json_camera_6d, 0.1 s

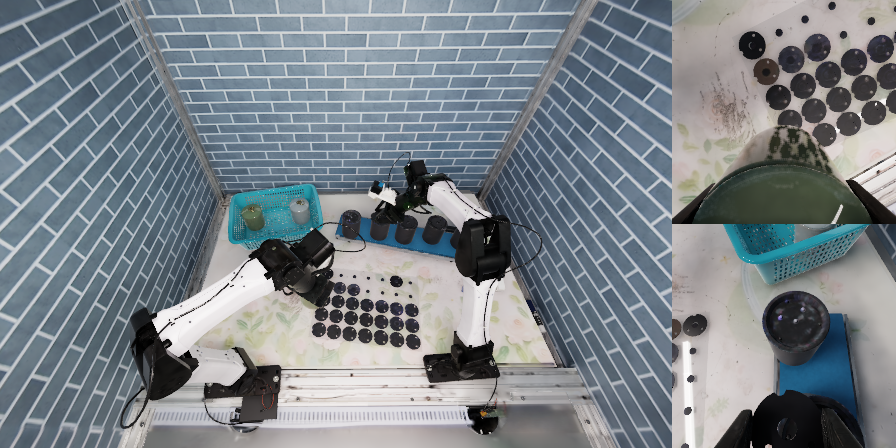R 146 -32 944, -68 33 65, 23 -75 62, 44. L -64 172 739, 16 40 90, 85 41 -33, 78. Camera 883, -1 -63 -78
{"right": {"position": [0.146, -0.032, 0.944], "rotation": [-0.696, -0.577, -0.427, 0.235, -0.746, 0.624], "gripper": 0.044}, "left": {"position": [-0.064, 0.172, 0.739], "rotation": [0.499, -0.823, 0.271, 0.851, 0.406, -0.332], "gripper": 0.078}}

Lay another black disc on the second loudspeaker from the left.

{"right": {"position": [0.160, -0.041, 0.949], "rotation": [-0.682, -0.571, -0.457, 0.202, -0.747, 0.633], "gripper": 0.038}, "left": {"position": [-0.064, 0.172, 0.738], "rotation": [0.499, -0.824, 0.269, 0.850, 0.407, -0.334], "gripper": 0.066}}
